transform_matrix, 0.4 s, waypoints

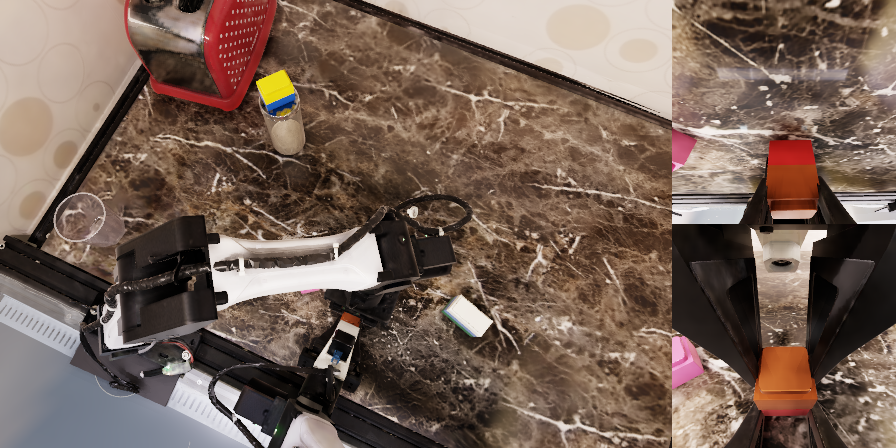R 151 -10 12, 92 0 -38, 0 -100 0, 31. L 178 -9 40, -31 -1 -95, 2 -100 0, 30. Camera 130 -3 771, 23 11 -97, 41 -91 -1
right matrix: 0.384 0.004 0.923 0.151 0.004 -1.000 0.003 -0.010 0.923 0.002 -0.384 0.012; gripper: 0.031
left matrix: 0.950 0.024 -0.312 0.178 0.023 -1.000 -0.008 -0.009 -0.312 0.000 -0.950 0.040; gripper: 0.030

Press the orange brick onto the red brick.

right matrix: 0.381 0.004 0.925 0.151 0.008 -1.000 0.001 -0.011 0.925 0.006 -0.381 0.013; gripper: 0.045
left matrix: 0.956 0.024 -0.294 0.178 0.025 -1.000 -0.002 -0.008 -0.294 -0.005 -0.956 0.040; gripper: 0.045
